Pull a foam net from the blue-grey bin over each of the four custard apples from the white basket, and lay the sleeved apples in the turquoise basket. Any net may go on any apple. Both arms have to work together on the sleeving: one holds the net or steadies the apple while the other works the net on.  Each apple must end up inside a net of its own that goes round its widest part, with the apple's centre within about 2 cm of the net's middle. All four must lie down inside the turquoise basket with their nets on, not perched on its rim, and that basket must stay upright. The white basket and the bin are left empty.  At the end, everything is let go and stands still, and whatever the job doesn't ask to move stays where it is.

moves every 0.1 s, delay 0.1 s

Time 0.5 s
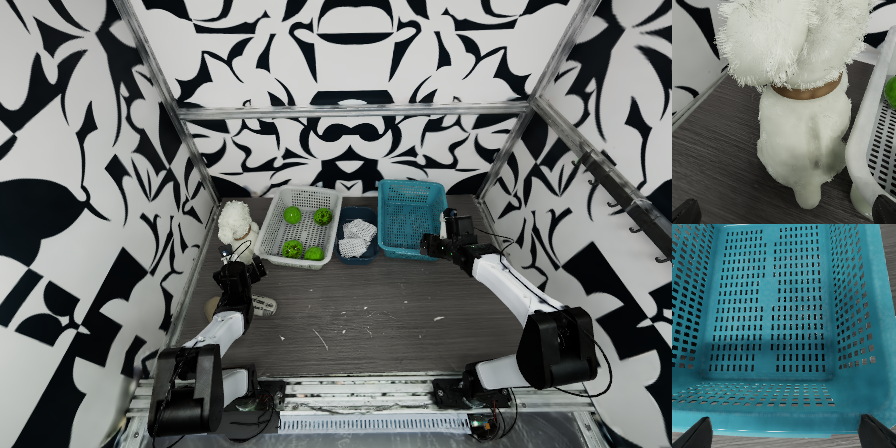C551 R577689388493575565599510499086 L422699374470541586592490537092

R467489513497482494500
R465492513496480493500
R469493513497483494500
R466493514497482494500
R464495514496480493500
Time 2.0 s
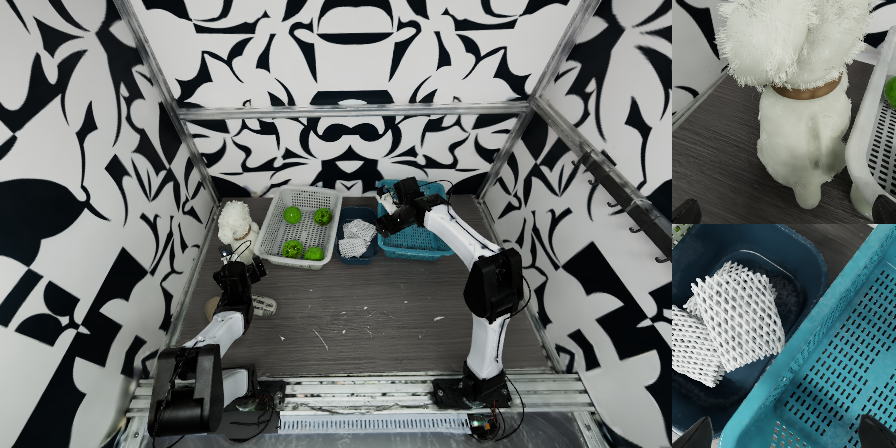C551 R540689407475586544582495557086 L422699374470541586592490537092

R477506503496487496500
R482506499496488496500
R484504500496489497500
R483503502497489497500
R483504500497490498500
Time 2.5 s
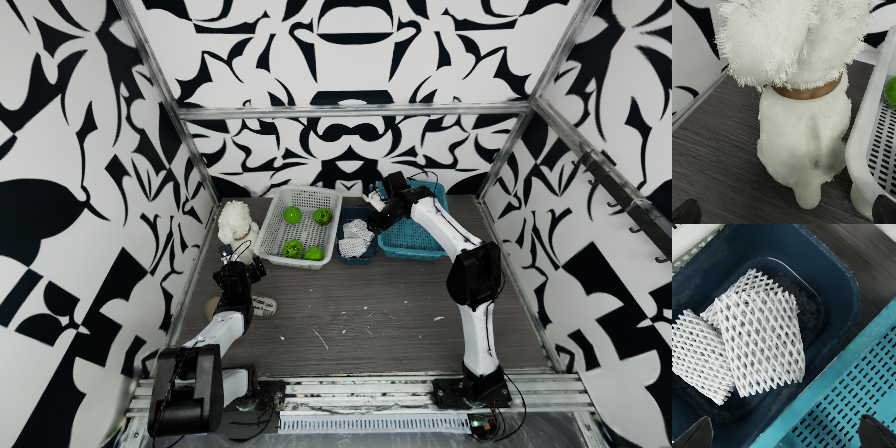C551 R534691410473588539574493567086 L422699374470541586592490537092

R485506497497491498500
R486504497497492498500
R486503499497493498500
R486503500497493499500
R488504498497493499500
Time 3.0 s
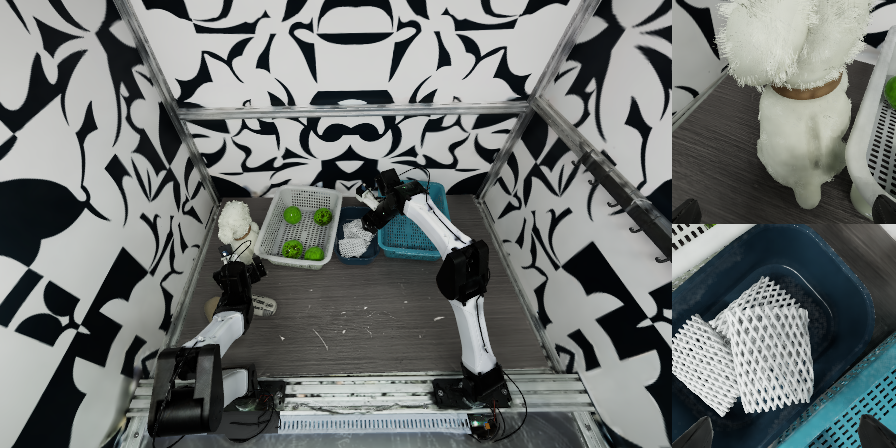C551 R531692412473589536569493572086 L422699374470541586592490537092

R491505495497495499500
R493503494498496499500
R493502495498497500500
R493501496499497500500
R494501497
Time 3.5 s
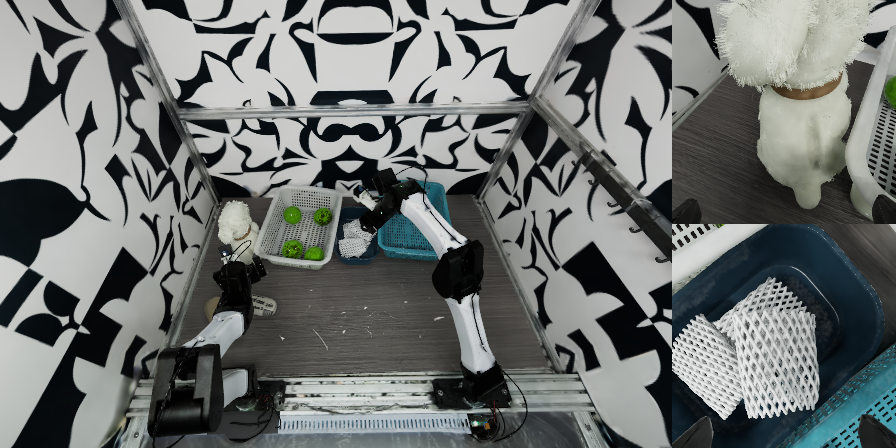C551 R530693411473590534568493573086 L422699374470541586592490537092

R494501497
R494500498
R496501498
R498501499
hold
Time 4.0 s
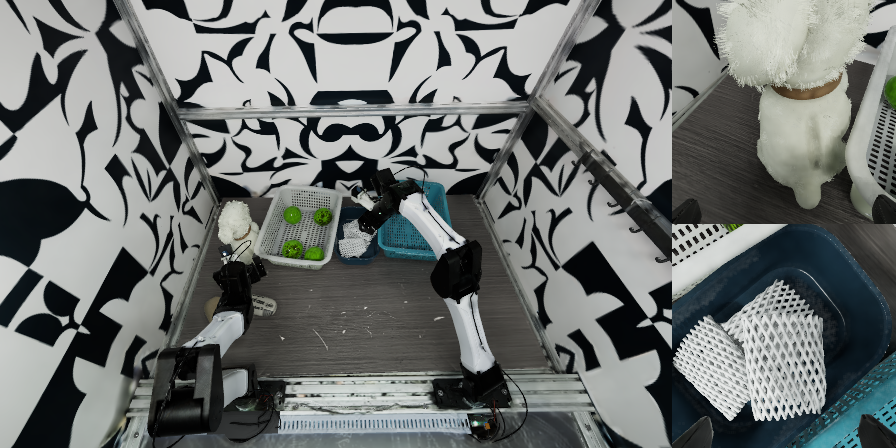C551 R529693410472590533566493575086 L422699374470541586592490537092

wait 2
R501515504496497503500
R501527507493495506500
R501528508493495507500
R502527509494496506500
R500518510497497505500
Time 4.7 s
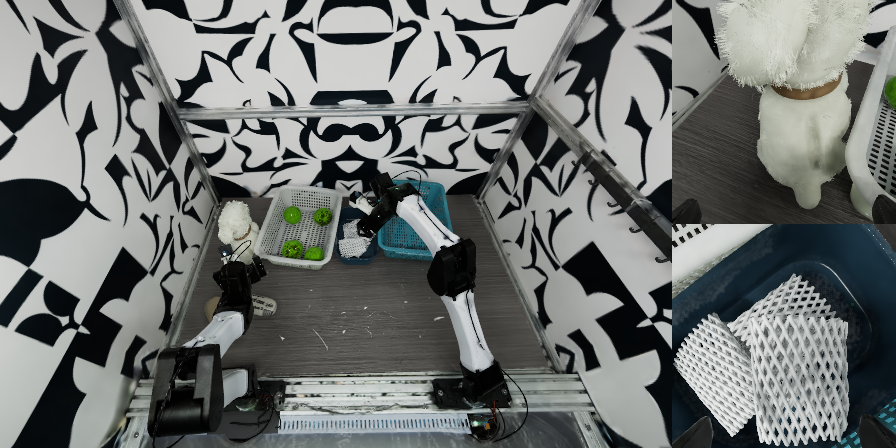C551 R527703411465591523562503579086 L422699374470541586592490537092

R498513510499498505500
R500513508499499503500
R502513507
R504514507
R504516507
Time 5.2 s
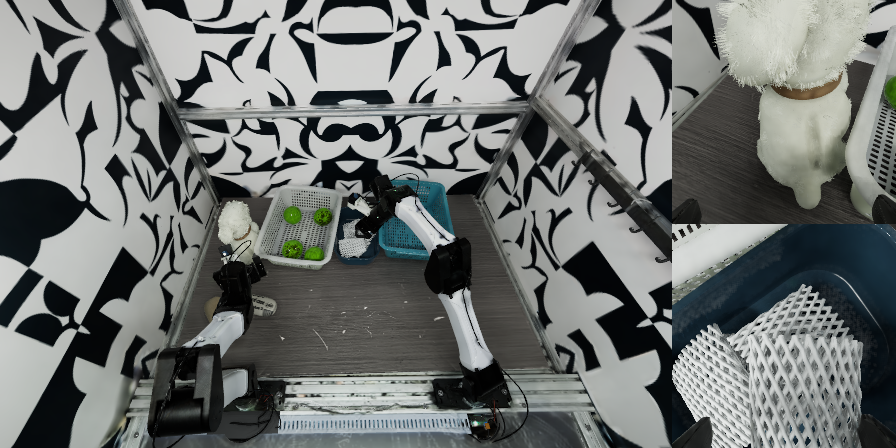C551 R524705413460589523559505581086 L422699374470541586592490537092

R504517506
R504518505498503499500
R504519504498503499500
R505519503497503498500
R506518502497503498500
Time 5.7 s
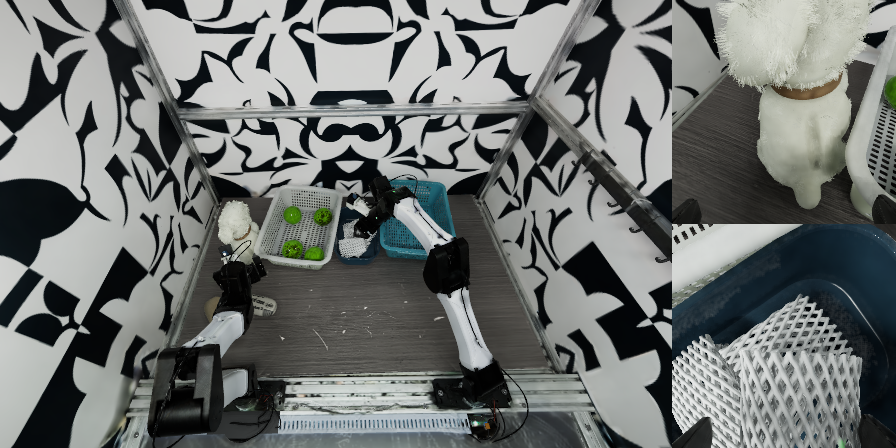C551 R523707415459588524558505581086 L422699374470541586592490537092

R507517501496503498500
R507515499496503498500
R507515499496503498500
R507514498496503498500
R508514499496503498500
R507514498496503498500
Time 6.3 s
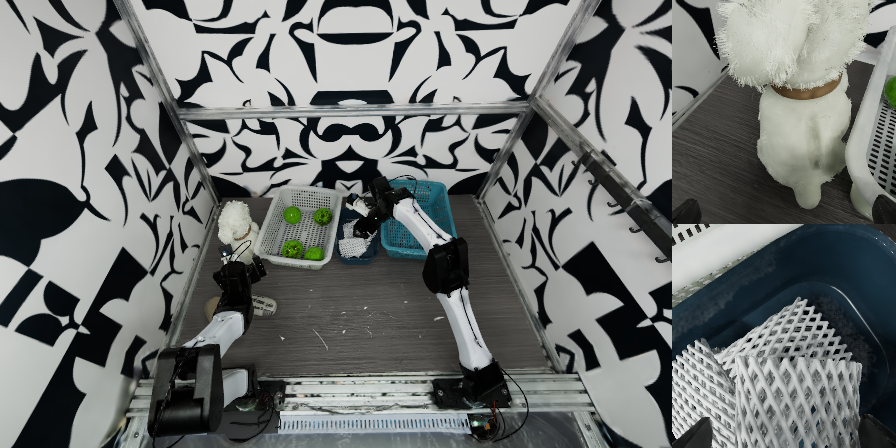C551 R523707415459588524558504581086 L422699374470541586592490537092

R507513498496503498500
R507511498496503498500
R506508498497502498500
R506504499
R504499500
